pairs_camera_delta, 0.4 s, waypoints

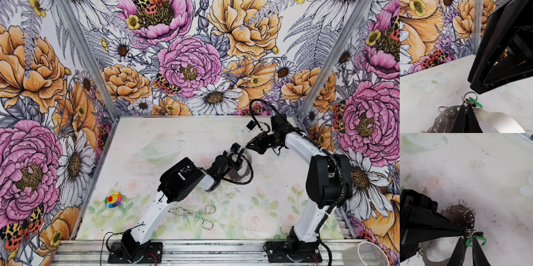R 237 62 945, -61 22 76, 60 -51 62, 12. L 208 89 970, 70 -53 47, 71 53 -46, 3. Camera 886, 0 -65 -76

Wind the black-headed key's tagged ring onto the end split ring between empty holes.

R: position x=-1 y=+6 z=+11 rotation rx=-1.0 ry=+0.6 rz=-0.2 grip=+1 | L: position x=+0 y=+0 z=+0 rotation rx=+0.0 ry=+0.2 rz=+0.1 grip=-3
